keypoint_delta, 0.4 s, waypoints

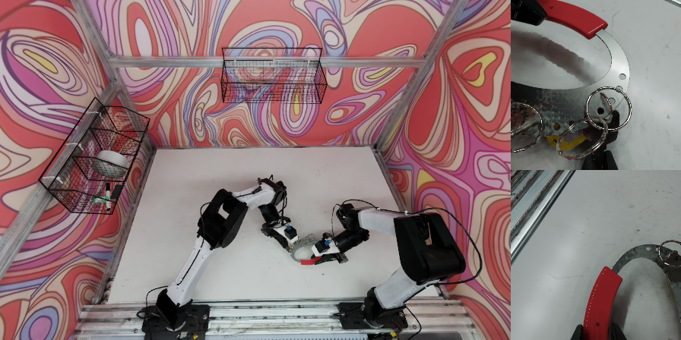R 208 837 283, -72 63 -29, -37 1 93, 18. L 106 867 351, 42 68 -60, -81 -2 -58, 8. Camera 880, 0 77 63, 100 0 0

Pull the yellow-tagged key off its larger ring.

R500500500493501517507500482 L502500497502504508490504499
